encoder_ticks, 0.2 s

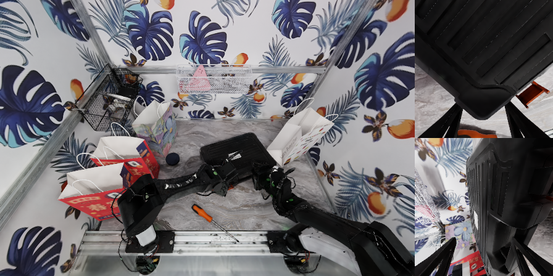R joints 26 64 12 29 4 92, 300 -174 101, 85 33 -40, -38 -14 -92, 90. L joints -57 100 67 -43 -9 -31, 226 14 60, 26 -11 -96, -40 -92 0, 69. Camera -55 58 798, 63 0 -78, 0 -100 0
2342,2781,2189,2375,2092,3096,90,1399,3190,2814,1564,1948,1693,69

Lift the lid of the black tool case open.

2348,2817,2141,2433,2102,3101,90,1397,3192,2799,1586,1949,1700,69
